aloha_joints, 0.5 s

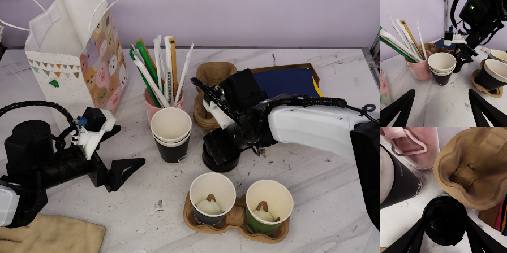R joints 28 102 62 -21 -4 -5, 357 -93 61, 40 28 -87, 58 -82 0, 70. L joints -16 81 19 41 36 12, 299 108 133, 56 -78 -27, -81 -59 2, 92. Camera -104 -30 722, 61 2 -79, 2 -100 -1
[-0.283, 1.407, 0.335, 0.712, 0.630, 0.206, 0.99, 0.492, 1.777, 1.080, -0.372, -0.061, -0.089, 0.75]

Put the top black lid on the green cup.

[-0.283, 1.407, 0.335, 0.712, 0.630, 0.206, 1.00, 0.527, 1.392, 1.030, -0.533, -0.037, -0.058, 0.68]
